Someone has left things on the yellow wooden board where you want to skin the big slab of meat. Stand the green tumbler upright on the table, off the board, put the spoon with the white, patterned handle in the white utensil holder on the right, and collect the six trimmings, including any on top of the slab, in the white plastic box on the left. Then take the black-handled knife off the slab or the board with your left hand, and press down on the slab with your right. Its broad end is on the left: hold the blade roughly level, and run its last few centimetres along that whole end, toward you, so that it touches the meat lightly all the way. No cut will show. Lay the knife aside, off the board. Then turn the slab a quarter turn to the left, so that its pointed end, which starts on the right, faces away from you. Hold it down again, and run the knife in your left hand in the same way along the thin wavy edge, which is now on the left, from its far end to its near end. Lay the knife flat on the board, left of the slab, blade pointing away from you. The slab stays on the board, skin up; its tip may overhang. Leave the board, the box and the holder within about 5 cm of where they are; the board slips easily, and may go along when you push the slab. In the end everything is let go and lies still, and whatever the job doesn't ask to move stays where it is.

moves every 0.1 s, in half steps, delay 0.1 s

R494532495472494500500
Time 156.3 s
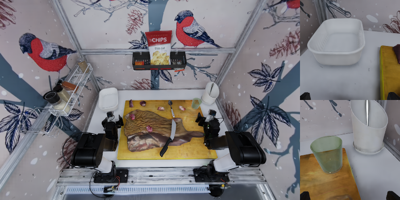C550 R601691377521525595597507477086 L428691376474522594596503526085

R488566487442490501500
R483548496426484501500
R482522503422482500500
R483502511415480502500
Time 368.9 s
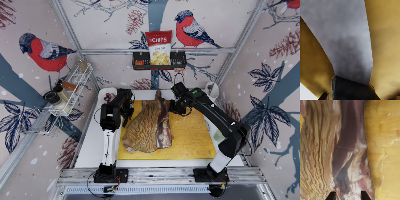C550 R533662364472593524594532486027 L452711382495598479597500476045

L498434496503498500506
L497414495
L492412485513498497500
L487410478522496495500
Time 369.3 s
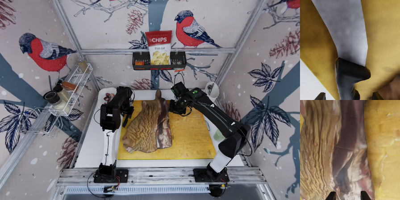C550 R533662364472593524594532486027 L452704382495598480597501477050

L480408468538494492500
L478412471550494490500
L473420480557492488506
L471422491561492486506
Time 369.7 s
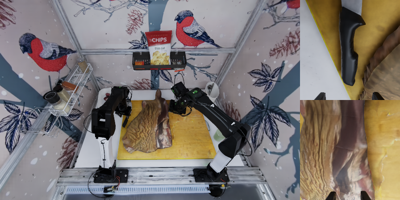C550 R533662364472593524594532486027 L449691372497600495598502479053

L476432501558492486506
L482440503556494487500
L489450509547498487500
L493456512542498488500
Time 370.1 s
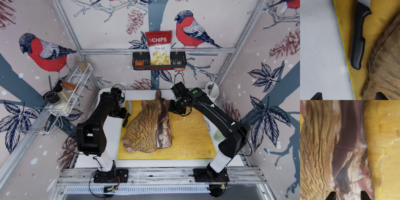C550 R533662364472593524594532486027 L445683368500599515599503484058

L497468519531500492500
L500480521522502492500
L503486521515504494500
L503490518514504496500
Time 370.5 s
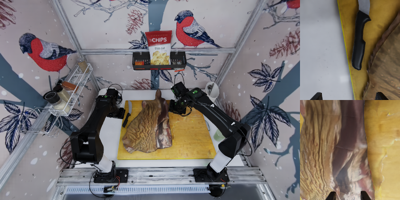C550 R533662364472593524594532486027 L444679368502597525599502485058

L500490516511502496500
L500490516511502496500
L500488513511502496500
L501490508510502498500
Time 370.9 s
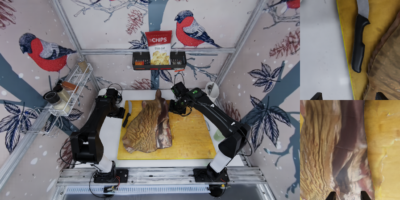C550 R533662364472593524594532486026 L444679369503596528599501485058

L502492504506502500500
L502496504
hold
hold
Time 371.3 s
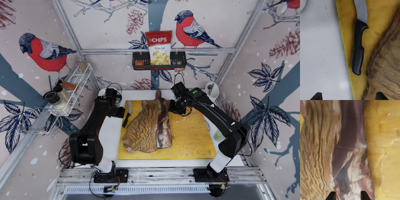C550 R533662364472593524594532486026 L444678370504595531599501484058

hold
hold
hold
hold
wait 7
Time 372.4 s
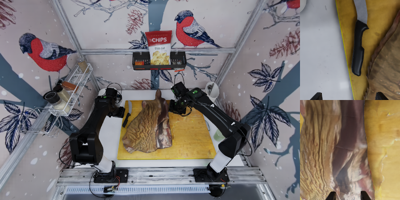C550 R533662364472593524594532486026 L444678370504595531599501484058

done
